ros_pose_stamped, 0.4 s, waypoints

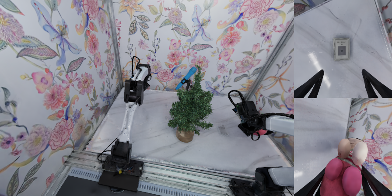R 284 -369 130, 51 -65 -56, 15 -58 80, 68. L 529 336 104, 18 28 -94, 91 -42 5, 90. Camera -261 136 653, 79 14 -59, 18 -98 0
right_pose: {position: {x: 0.2837, y: -0.3694, z: 0.1301}, orientation: {x: 0.863, y: 0.187, z: 0.207, w: 0.421}}
right_gripper: {position: 0.0679}
left_pose: {position: {x: 0.5286, y: 0.3364, z: 0.1037}, orientation: {x: -0.828, y: -0.535, z: -0.154, w: 0.068}}
left_gripper: {position: 0.0900}

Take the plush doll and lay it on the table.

right_pose: {position: {x: 0.2307, y: -0.4053, z: 0.0967}, orientation: {x: 0.837, y: 0.186, z: 0.106, w: 0.503}}
right_gripper: {position: 0.0319}
left_pose: {position: {x: 0.5188, y: 0.3439, z: 0.0918}, orientation: {x: -0.827, y: -0.536, z: -0.138, w: 0.100}}
left_gripper: {position: 0.0887}
